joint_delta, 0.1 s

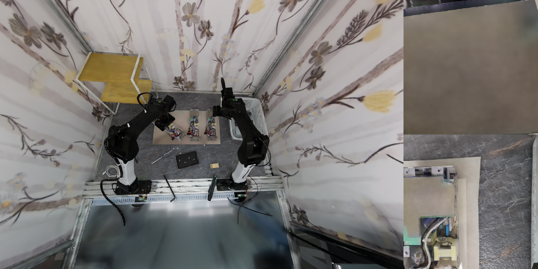R joints 9 110 97 -56 4 9, 447 -242 143, 36 -1 -93, -2 -100 0, 91. L joints -26 122 105 -71 -1 -77, 380 128 85, 5 3 -100, 77 -64 2, 69. Camera -5 -37 856, 38 -9 -92, -2 -100 8

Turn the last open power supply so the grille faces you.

R388502555410442349486 L481551568502479696459
